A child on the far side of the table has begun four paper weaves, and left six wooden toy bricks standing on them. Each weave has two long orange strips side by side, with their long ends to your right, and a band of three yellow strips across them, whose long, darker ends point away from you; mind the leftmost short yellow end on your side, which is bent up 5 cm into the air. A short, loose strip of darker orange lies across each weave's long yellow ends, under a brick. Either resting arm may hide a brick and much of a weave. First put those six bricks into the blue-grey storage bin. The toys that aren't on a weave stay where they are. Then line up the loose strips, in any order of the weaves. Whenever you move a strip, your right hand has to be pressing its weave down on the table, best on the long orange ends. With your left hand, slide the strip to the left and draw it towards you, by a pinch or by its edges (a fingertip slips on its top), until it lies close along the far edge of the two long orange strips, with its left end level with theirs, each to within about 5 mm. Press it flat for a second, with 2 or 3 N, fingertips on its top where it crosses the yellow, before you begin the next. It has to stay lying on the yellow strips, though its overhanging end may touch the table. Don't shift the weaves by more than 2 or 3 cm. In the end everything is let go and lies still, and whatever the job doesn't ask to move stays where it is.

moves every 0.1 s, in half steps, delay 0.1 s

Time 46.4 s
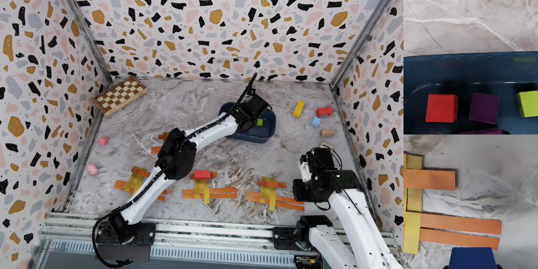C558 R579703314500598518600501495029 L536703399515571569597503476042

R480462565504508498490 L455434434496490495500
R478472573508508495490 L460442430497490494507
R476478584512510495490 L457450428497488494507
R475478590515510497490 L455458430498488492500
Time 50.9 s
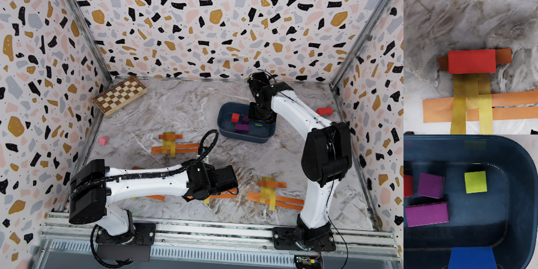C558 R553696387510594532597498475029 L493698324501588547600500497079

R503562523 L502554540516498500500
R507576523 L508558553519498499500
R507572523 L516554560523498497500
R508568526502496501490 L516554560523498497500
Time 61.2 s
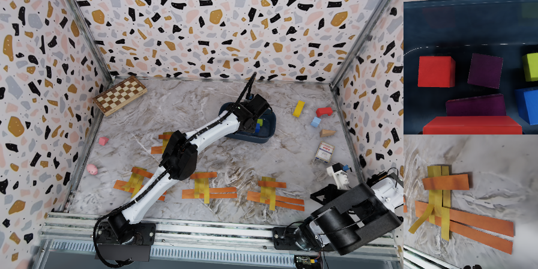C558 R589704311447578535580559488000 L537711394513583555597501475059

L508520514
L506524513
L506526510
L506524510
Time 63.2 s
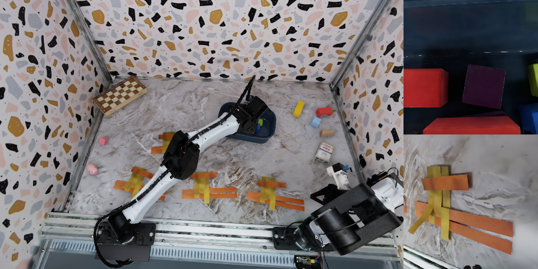C558 R589704311447578535580559488000 L538716397515582555597500474070

L498496499
L498496499
L497486498
L498476499
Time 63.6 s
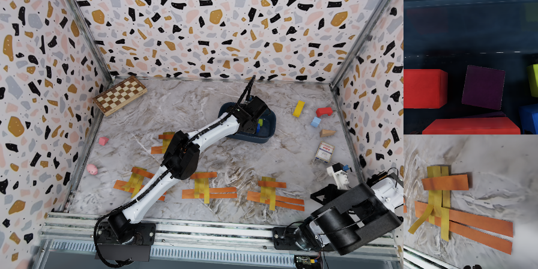C558 R589704311447578535580559488000 L538715397515582556597500474070

L490454489
L480438479
L471426471
L466398459
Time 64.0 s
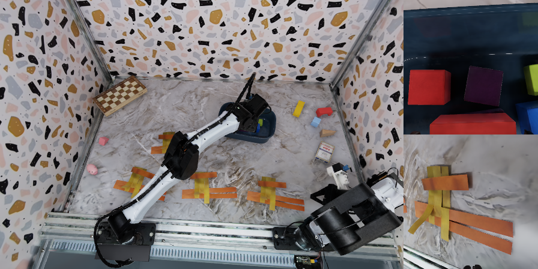C558 R589704311447578535580559488000 L536713396513583554597502474070

L467374450505502496500
L467378446506504494500
L488398442506518494500
L506426443504532498500
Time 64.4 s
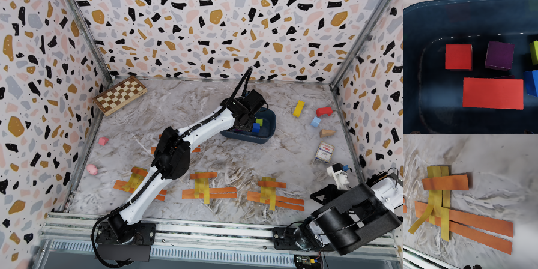C558 R589704311447578535580559488000 L529699390512584553596503473070

L521454433500544500493
L529466427499550502493
L533466424497554501493
L536458426499556497500
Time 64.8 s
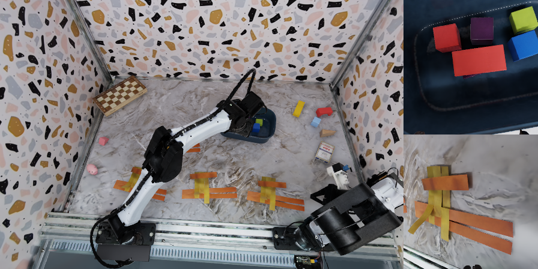C558 R589704311447578535580559488000 L531699380518587546588506453063

L538454427499556497495
L536456426499556497500
L536458424499556497495
L531464421498556499500
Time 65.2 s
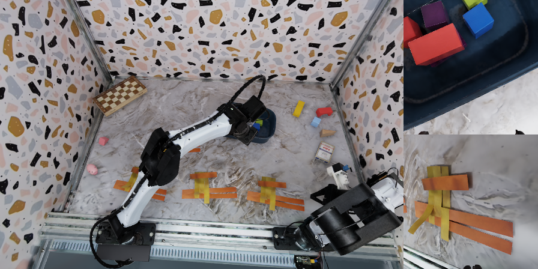C558 R589704311447578535580559488000 L535698371527589537573506432057

L529466419497556501495
L529468419497556501500
L524472416496556502495
L522472415496556502500
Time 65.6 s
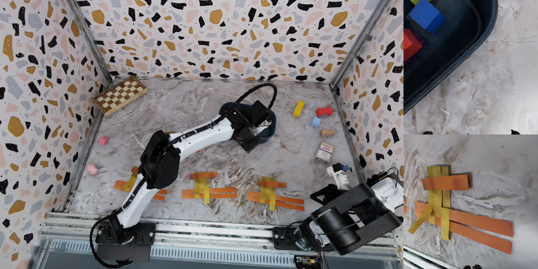C558 R589704311447578535580559488000 L540698362533591527553506415051

L520474414494556503495
L517476415494556503500
L519476416494556503494
L521480417495556501500
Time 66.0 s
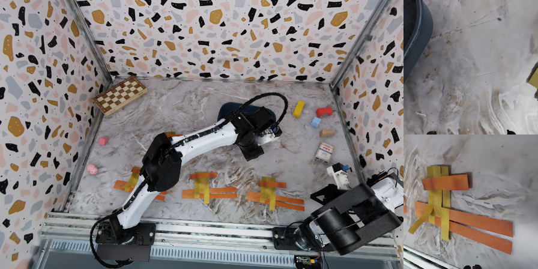C558 R589704311447578535580559488000 L543699351534593515529505405045

L516482437496540500500
L514492441494538503500
L512496444494536503500
L515500444494536503500
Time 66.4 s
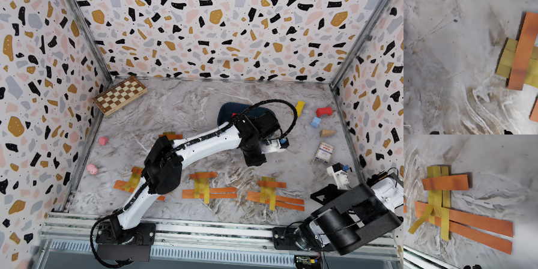C558 R589704311447578535580559488000 L546697344536593507508504400043

L507508453492526505500
L506510455492524505500
L506506457492522505500
L507504460492520502500
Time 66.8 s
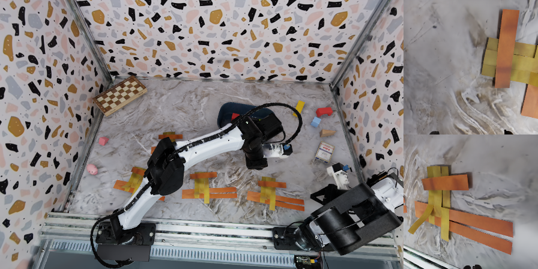C558 R589704311447578535580559488000 L547698340534594502499503400043

L509504461492520502500
L505506459492520502500
L507504460494520503500
L506504462494518503500
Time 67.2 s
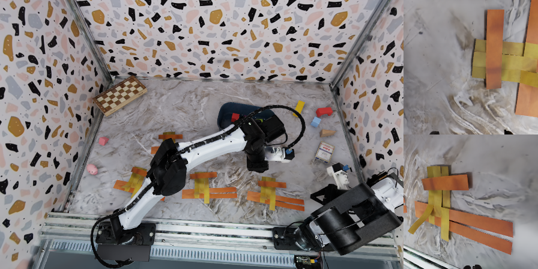C558 R589704311447578535580559488000 L548699338533594499491502400043

L505502468495512501500
L502502473493508500500
L500502477493506500500
L499502478493506500500
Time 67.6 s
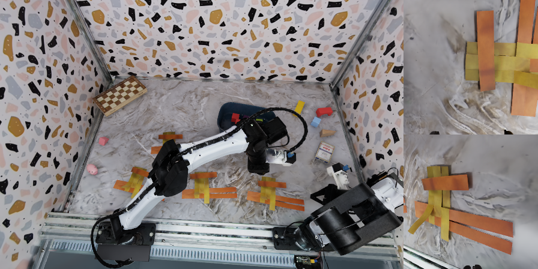C558 R589704311447578535580559488000 L548699336533594498488502401043

L499502478495504501500
L499502478495504501500
L499502481495504501500
L497502485
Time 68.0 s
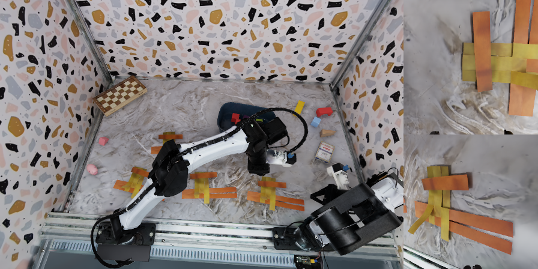C558 R589704311447578535580559488000 L549699335533594496486500401043

L496502491
L497500498
hold
hold
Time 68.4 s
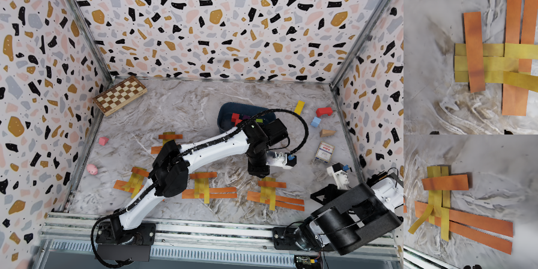C558 R589704311447578535580559488000 L548700333532595494485498401043

hold
hold
R491522507 L514522496501492498500
R483542513 L526546492500486500500
R475562518 L537566489501480498500
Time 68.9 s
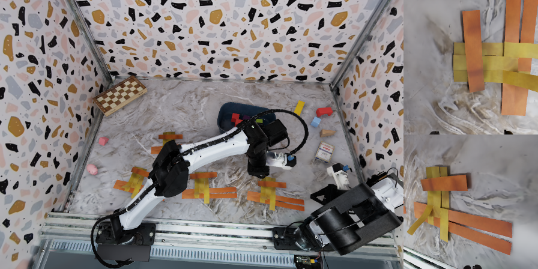C558 R588707311447578534579560487000 L548702332531595493486497401043

R477566524 L548572493504476498500
R491546523 L537556503504480498500
R502544520505504496500 L532554512505482496500
R506544517505504496500 L525548512505484496500
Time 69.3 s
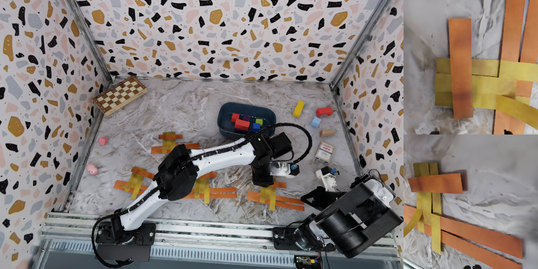C558 R585715313447578534579559487000 L553711328531595494491496400043

R500548512 L522550513506484497500
R501534510 L521540512506488497500
R507528509505498496500 L513538513505490499500
R509524505506498497500 L512534512505492499500
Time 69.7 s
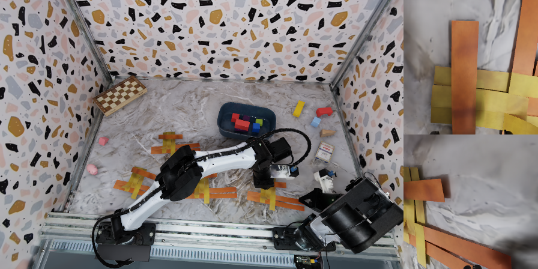C558 R585720313448578534579559486000 L554717329532595496495497400043

R504526500 L510532511504492498500
R503524499 L507534511504494498500
R505522499 L506534510504494498500
R505520499504496498500 L506532510505494499500
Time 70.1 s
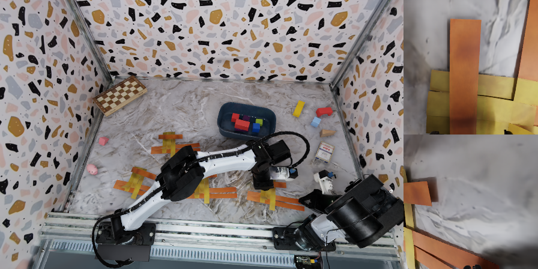C558 R586724313448578535579560486000 L554721329532595496496497400043

R504520498 L508528510505494499500
R502518497 L509524512504494498500
R502518497502494497500 L508522510504494498500
R502518497502494497500 L507520509503494499500
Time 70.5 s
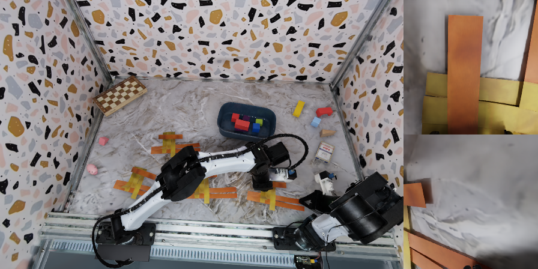C558 R586724313447577536578561485000 L555722329533595497496498400043

R502518497501494494500 L505516508503494499500
R502518497501494494500 L506512510503494499500
R502516497500492493500 L506512510503494499500
R502516497500494493500 L507512509503494499500
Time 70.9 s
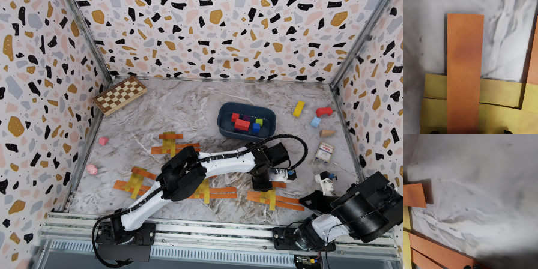C558 R586724313446576536577562485000 L555723329533594497496498400043

R504518498500494493500 L505512508
R504518498500494493500 L505510508
R504516498500494493500 L503510506
R505516496500494493500 L501510505
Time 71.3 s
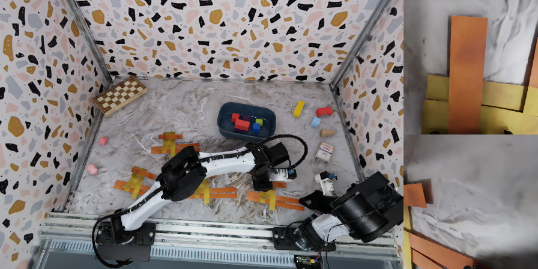C558 R586724313446576536577562485000 L555723329533594497498498400043

R504518498500494493500 L502510504
R504518498500494493500 L503510502
R505518496500494493500 L502508501
R504516498500494493500 L502508501
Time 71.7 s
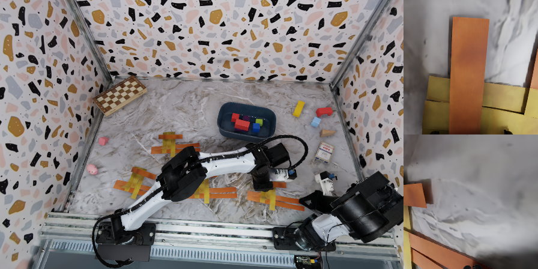C558 R586724313446576536577562485000 L555723329533594498499498400043

R504516498500494493500 L502508501
R504516498500494493500 L502508501
R505516496500494493500 L502508501
R505518496500494493500 L502508501
R504518498500494493500 L502508501
R504516498500494493500 L502508501
R505516496500494493500 L502508501
R505518496500494493500 L504504500500502500492
R504518498500494493500 L506500501500502500492
R504518498500494493500 L506502501500502500472
R505518496500494493500 L504502498499502502476
R505518496500494493500 L498502496498502503488
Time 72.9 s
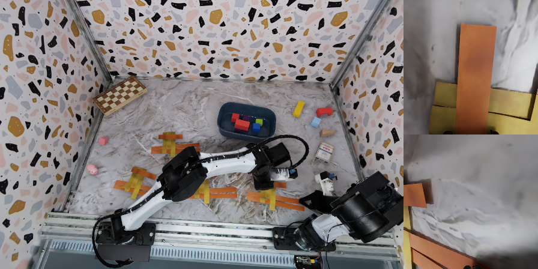C558 R586724313446576536577562485000 L557723330534594500499500400017

R505518496500494493500 L496502495
R504518498500494493500 L495502497
R504518498500494493500 L495502497
R505518496500494493500 L495496497499502502505
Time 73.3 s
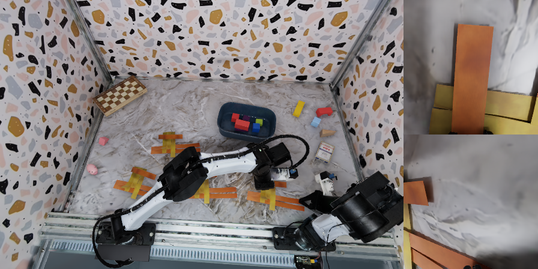C558 R586724313446576536577562485000 L557723330533594499499500400017

R505518496500494493500 L495490497
R504518498500494493500 L495490497
R504518498500494493500 L495492497
R505518496500494493500 L495492497
R505518496500494493500 L495492497
R505518496500494493500 L495492497
R504518498500494493500 L495492497
R502518497500494493500 L495492497
R505518496500494493500 L495492497
R505518496500494493500 L495492497
R505518496500494493500 L495492497
R504518498500494493500 L495492497
R504516498500494493500 L495492497
R505516496500494493500 L497492498
R505518496500494493500 L497492498
R505518496500494493500 L497492498
R504518498500494493500 L497492498
R502518497500494493500 L497492498
R505518496500494493500 L497492498
R505518496500494493500 L497494498
R505518496500494493500 L497494498
R504518498500494493500 L499494497
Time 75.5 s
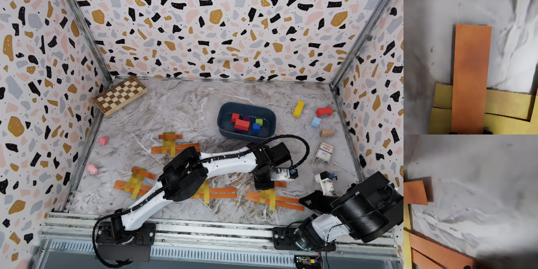C558 R586724313446576536577562485000 L556723330533594499498500400016

R504518498500494493500 L501494498
R505518496500494493500 L503494499
R505518496500494493500 L503494502
R505518496500494493500 L505494503
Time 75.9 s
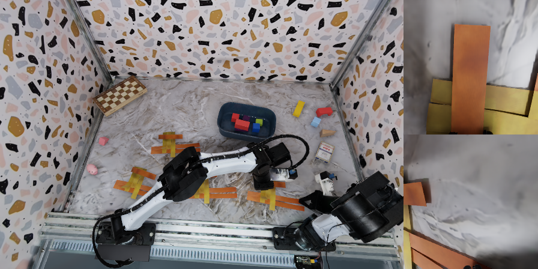C558 R586724313446576536577562485000 L556723330532595499498499400016

R505518496500494493500 L506494501
R505518496500494493500 L506494501
R503518495500492493500 L494494503501502498500
R502518497500492493500 L481492505500506500500
R502518497500492493500 L469492501500508500500
R505518496500494493500 L466492503501510498500
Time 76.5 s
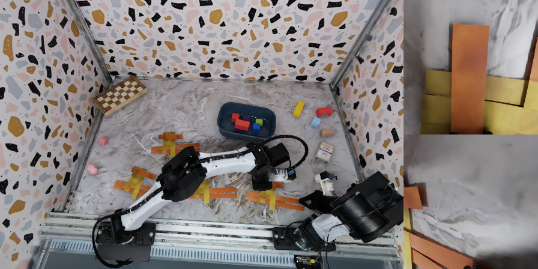C558 R586724313446576536577562485000 L552723329529596497496498400016

R505518496500494493500 L479492508502508497500
R505518496500494493500 L491490507503508495500
R505518496500494493500 L501492503504508493500
R503518495500494493500 L498494496501508494500
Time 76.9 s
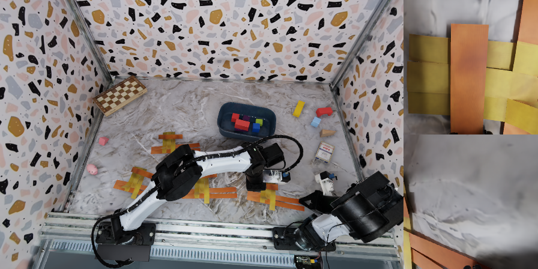C558 R586724313446576536577562485000 L547723328527596496492498400016

R502518497500494493500 L504492500502506492500
R502518497500492493500 L508492498502504492500
R505518496500494493500 L510494494502504492500
R505518496500494493500 L510494492502506492500
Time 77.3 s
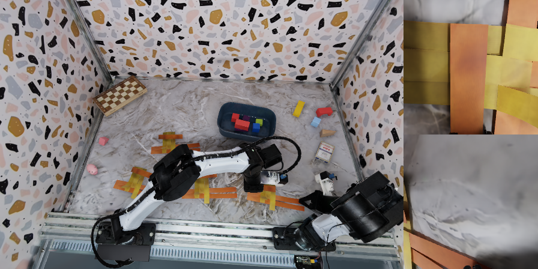C558 R586724313446576536577562485000 L545723327526596495491497400016

R505518496500494493500 L509494489502506492500
R505518496500494493500 L511494493502506492500
R505518496500494493500 L515494495502506492500
R504518498500492493500 L517494498503504490500
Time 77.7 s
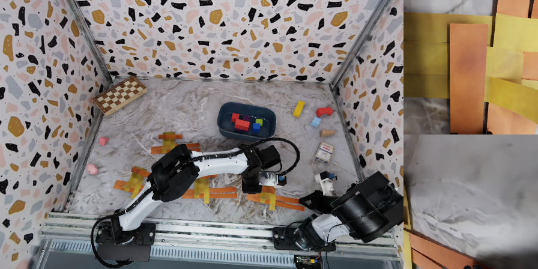C558 R586724313446576536577562485000 L544723325525597495489497401016

R502518497500492493500 L516494500503502490500
R505518496500494493500 L517494503503502490500
R505516496500494493500 L517494503502502492500
R505516496501494491500 L517494503502502492500
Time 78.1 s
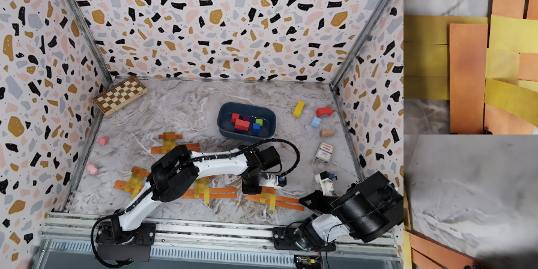C558 R586724313446576536577562485000 L545723325527596495489498401016

R505516496500494493500 L512494503501502494500
R503518495500494493500 L509496501
R503518495500492493500 L504498500
R502518497501492491500
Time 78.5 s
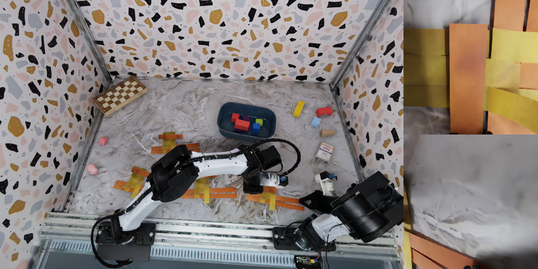C558 R586724313446576536577562485000 L546722325529596495488499401016

R502518497500492493500
R505518496500494493500
R505518496500494493500
R505516496501494491500 L499500497
R505518496501494491500 L499502497500502500500
R503518495500494493500 L499502495500504500500
R502518497500494493500 L499504495500506500500
R504516498500492493500 L499504495
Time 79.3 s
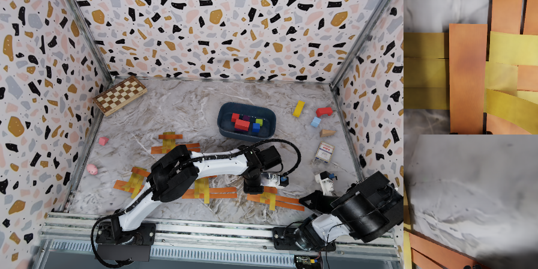C558 R586724313446576536577562485000 L546722325530595495486499401016

R505518496500494493500 L499504497
R505518496501494491500 L499504497
R505518496500494493500 L498504499
R503518495500494493500 L498504499
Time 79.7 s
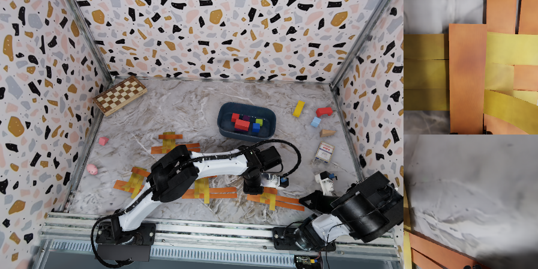C558 R586724313446576536577562485000 L546722325530595495485499401016

R503518495500494493500 L498504499
R505518496501492491500
R502518497501492491500
R502518497500492493500
R505518496500494493500
R505518496501494491500
R505518496500494493500
R505518496500494493500
R505518496500494493500 L500502500499500502515
R503518495500494493500 L500502500499500502515
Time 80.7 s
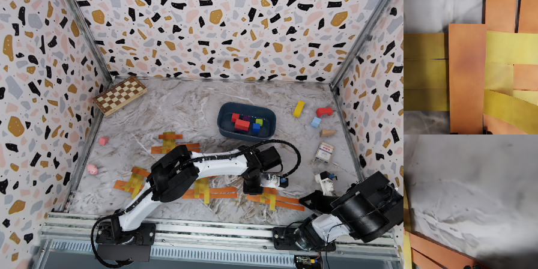C558 R586724313446576536577562485000 L546722324530595495485499401021

R503518495500492493500 L500502500499500502510
R502518497500492493500
R502518497500492493500
R505518496500494493500
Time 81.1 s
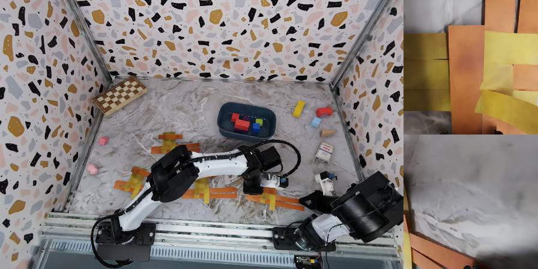C558 R586724313446576536577562485000 L546722324529595494485499401030

R505518496500494493500 L500482500
R505518496500494493500 L500464500
R505518496500494493500 L522466499500500500485
R505518496500494493500 L539474497500500500485
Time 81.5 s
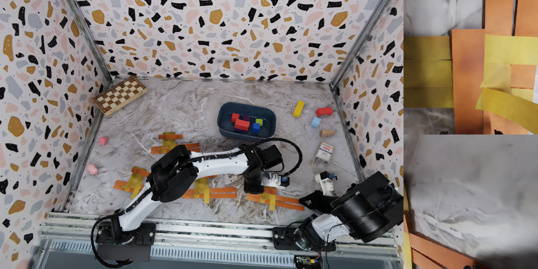C558 R586724313446576536577562485000 L547718325530595494485499401024

R503518495500494493500 L552488494501500503476
R503518495501492491500 L549518492498498508484
R502518497500492493500 L518554492495496516500
R502518497500492493500 L493570496494494518500
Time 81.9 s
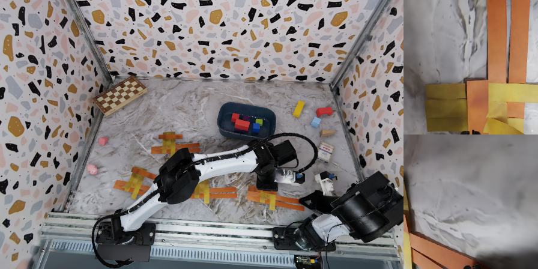C558 R586724313446576536577562485000 L559712324535594495482502402000

R505518496500494493500 L478570498496494514500
R505518496500494493500 L478564501498494511500
R505518496500494493500 L480558502498494508500
R505518496500494493500 L488542505501494503500
